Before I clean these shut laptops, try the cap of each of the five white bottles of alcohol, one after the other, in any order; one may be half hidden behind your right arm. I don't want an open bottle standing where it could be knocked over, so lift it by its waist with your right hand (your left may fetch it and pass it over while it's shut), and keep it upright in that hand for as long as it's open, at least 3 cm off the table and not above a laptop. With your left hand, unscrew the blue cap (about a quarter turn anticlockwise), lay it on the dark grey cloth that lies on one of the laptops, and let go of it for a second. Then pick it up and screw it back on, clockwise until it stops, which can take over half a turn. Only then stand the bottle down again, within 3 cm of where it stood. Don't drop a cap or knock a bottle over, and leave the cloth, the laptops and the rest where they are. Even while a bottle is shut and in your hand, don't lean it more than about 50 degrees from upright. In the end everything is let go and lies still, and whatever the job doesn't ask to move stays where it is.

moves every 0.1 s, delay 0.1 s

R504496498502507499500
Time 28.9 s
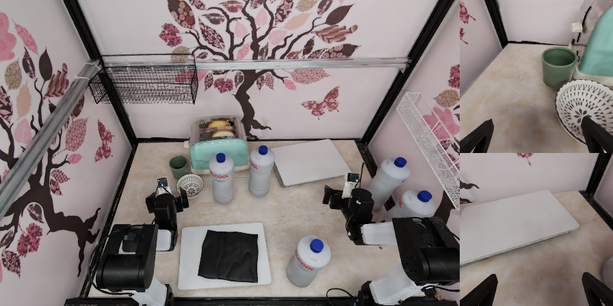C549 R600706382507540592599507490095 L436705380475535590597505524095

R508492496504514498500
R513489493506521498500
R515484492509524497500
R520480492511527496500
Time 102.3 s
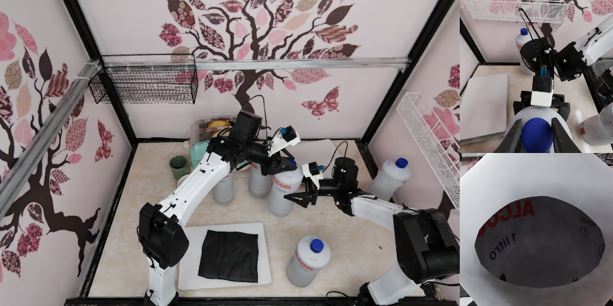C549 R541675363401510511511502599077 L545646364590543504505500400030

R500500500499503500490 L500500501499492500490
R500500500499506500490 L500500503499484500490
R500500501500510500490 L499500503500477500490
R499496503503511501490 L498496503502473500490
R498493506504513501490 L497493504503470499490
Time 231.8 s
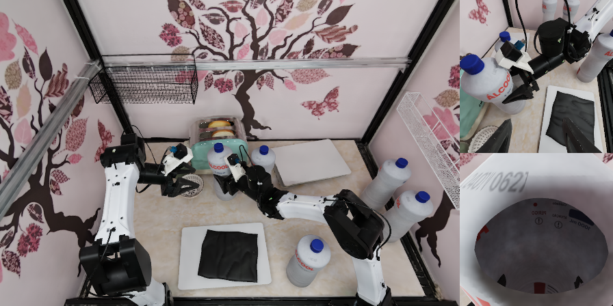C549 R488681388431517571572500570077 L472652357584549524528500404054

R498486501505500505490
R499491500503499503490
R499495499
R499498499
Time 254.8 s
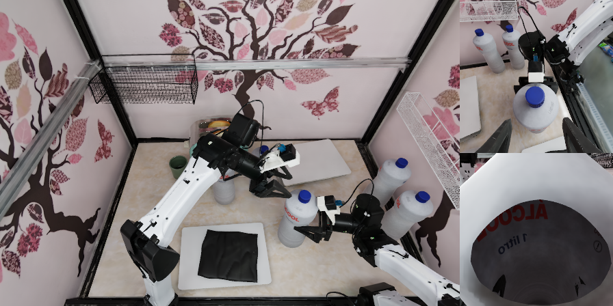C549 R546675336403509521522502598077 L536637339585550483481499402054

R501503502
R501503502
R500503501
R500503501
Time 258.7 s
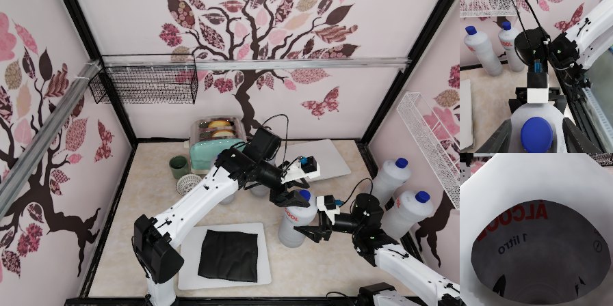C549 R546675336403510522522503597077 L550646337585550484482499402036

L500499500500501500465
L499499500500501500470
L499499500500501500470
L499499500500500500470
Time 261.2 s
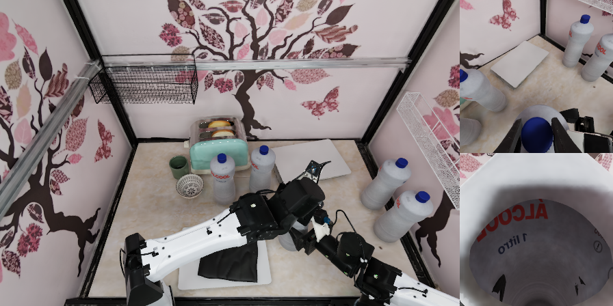C549 R545678337441517579580500560077 L550643339552552568578503437031

R503490501505502504490 L492479492
R502488501505502505490 L485489488
R502487501505502506490 L482491485
R502486502505502506490 L479489486501497499490
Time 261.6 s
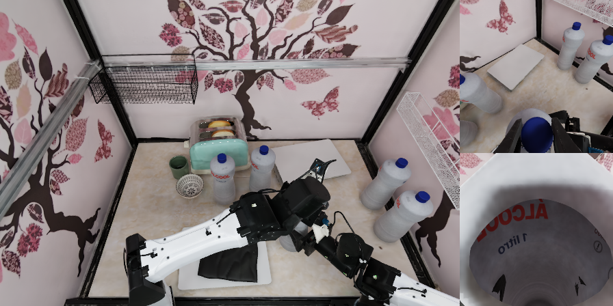C549 R545679337441517579580499560077 L550641336554552566577502436031

R502486502504502505490 L476488488502496498490
R501489502503501504490 L477489492502496498490
R501494501 L479492494502496498490
R500498501 L481492495502496499490
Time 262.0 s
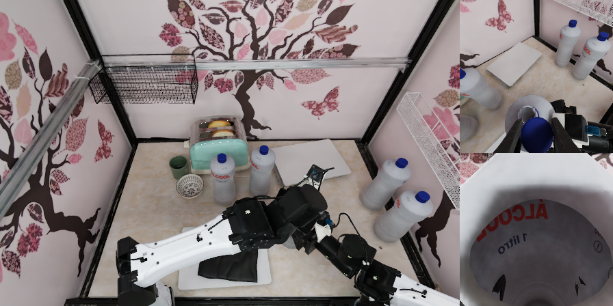C549 R546676337441511580581500559077 L547640332554552566576502436031

L482493495502496499490
L482491494502496498490
R499502500 L483492496502496498490
R499502499 L484491498503496498490
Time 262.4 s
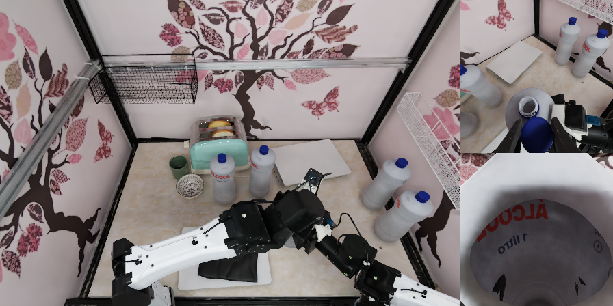C549 R546675337441510580581500559077 L545641329554553566576502436031

R499502500 L486491501503496498490
R499502500 L487491501503496499490
R499502500 L488490502502496498490
L489489502502496498490
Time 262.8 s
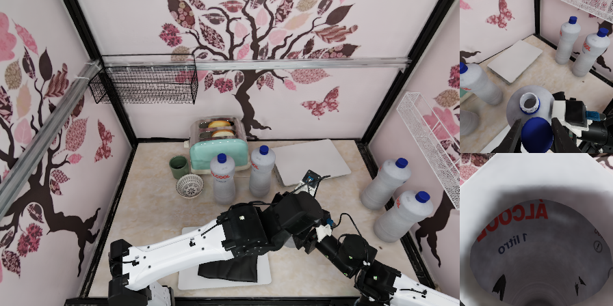C549 R546675337441510580581500559077 L544641329554552566577502436031

L490490501502497498490
L493493501
L496498500
L499502500
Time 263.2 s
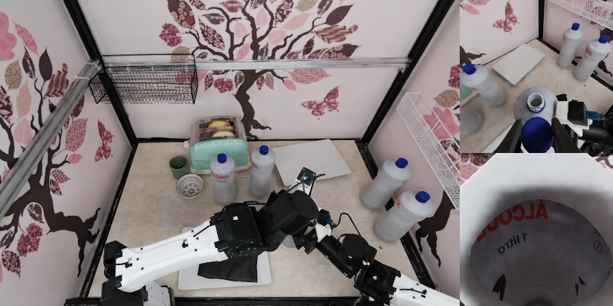C549 R546676337441511580581500559077 L541637330553549569579501438031

L501505500
L502503500
L502502500
L502502500
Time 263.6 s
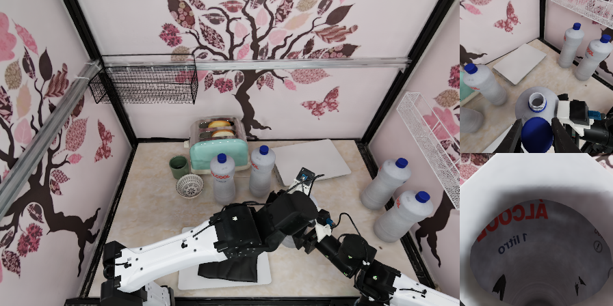C549 R546676337441511580581500559077 L541638330553550569579502439031

L502502500
L502502500
L502502500
L502502500
L502502500
L502502500
L492513497500499501490
L482524495500498501490
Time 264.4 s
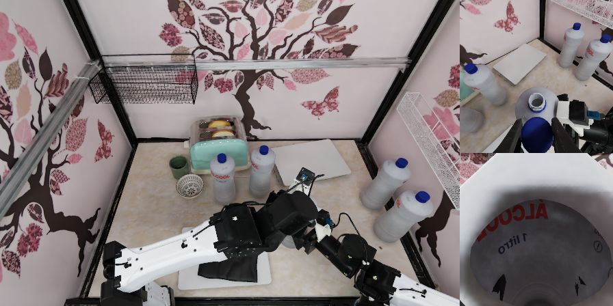C549 R546676337441511580581500559077 L541639330552550569579502439031

L474530493500496500490
L471520495501495495490
L472513497503494492490
L474514499503493491490
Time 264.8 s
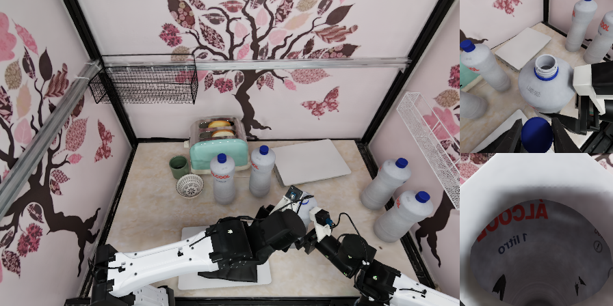C549 R546676337441511580581500559077 L532654327547555569580506440031

L484506501503494492490
L486509503503494493490
L485512504503494493490
L479522502502494494490
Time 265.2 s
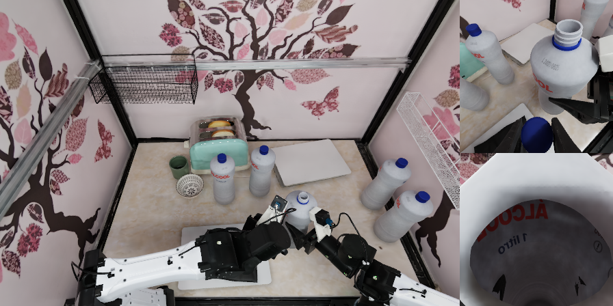C549 R546676337441511580581500559077 L526663326545554571582506443031

L485511502502495494490
L487511503503495493490
L487513504503494492490
L481524504503494493490
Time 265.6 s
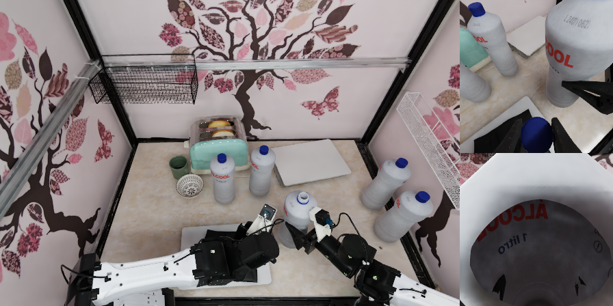C549 R546676337441511580581500559077 L520672326543554573584506446031

L487513504503495494490
L488512505503495493490
L488513506503494492490
L482524505503494494490
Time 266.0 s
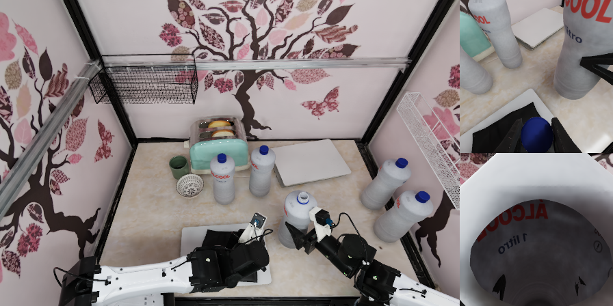C549 R546676337441511580581500559077 L515682325541553574586505449031

L487514505502495495490
L489513505503495494490
L489514506503494492490
L482526506503493493490
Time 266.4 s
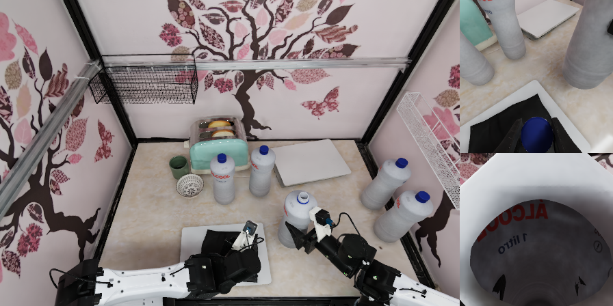C549 R546676337441511580581500559077 L510692325539553575587505451031

L487516506503494494490
L489513507503494493490
L490513508504493492490
L485524508503493494490
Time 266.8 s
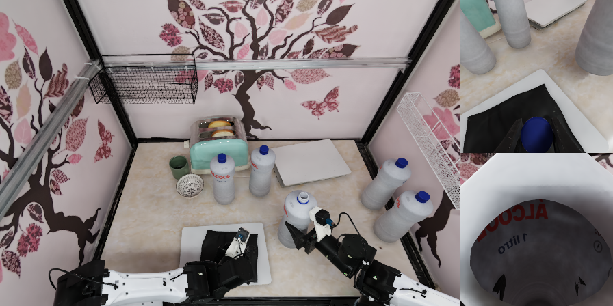C549 R546676337441511580581500559077 L506702325537553576588505453031

L484528507503493495490
L488523508503494494490
L493516507503494493490
L498504508503495492490
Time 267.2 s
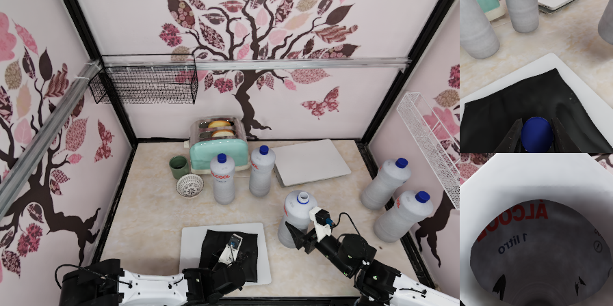C549 R546676337441511580581500559077 L499715325534554577590507456031

L501501507503495493490
L500501507503496493490
L498505506503496495490
L496505506502496496490
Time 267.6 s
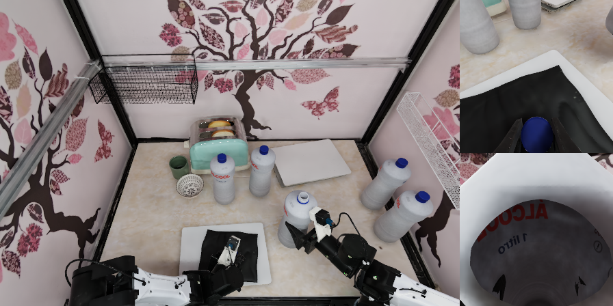C549 R546676337441511580581500559077 L499718325534553578590505457031

L499500506502496496490
L500498506502497496490
L499501506502497496490
L498504505502497497490
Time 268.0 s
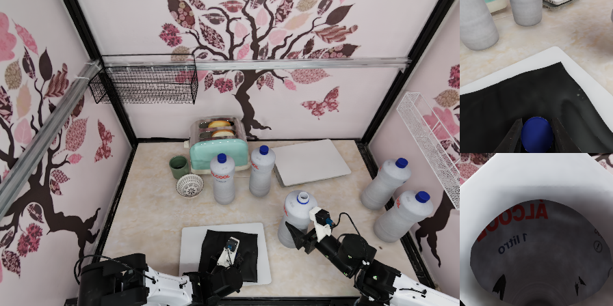C549 R546676337441511580581500559077 L499720325535552578591503458031

L498505505502497498490
L499500505502497497490
L499499504502498498490
L497499503
